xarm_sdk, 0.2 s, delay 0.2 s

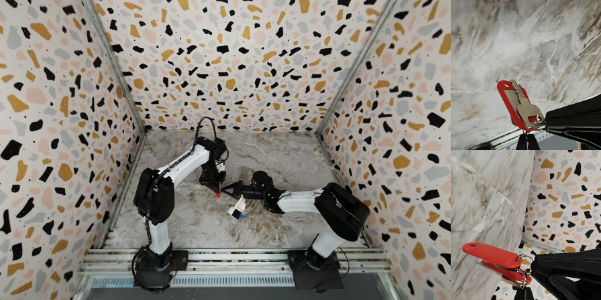R 250 60 134, 24 93 -29, -13 33 94, 2. L 245 91 142, -23 -22 -95, -25 -93 27, 2. Camera -144 77 874, 64 -3 -76, -1 -100 3
right.set_servo_cartesian([250.0, 59.5, 133.6, 107.4, 11.3, 169.2])
right.set_gripper_position(14)
left.set_servo_cartesian([244.7, 91.3, 141.7, 163.9, 9.3, -17.8])
left.set_gripper_position(20)

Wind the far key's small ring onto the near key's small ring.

right.set_servo_cartesian([252.3, 56.7, 123.6, 106.8, -3.9, 164.6])
right.set_gripper_position(0)
left.set_servo_cartesian([243.0, 91.6, 142.0, 165.0, -5.1, -13.6])
left.set_gripper_position(0)
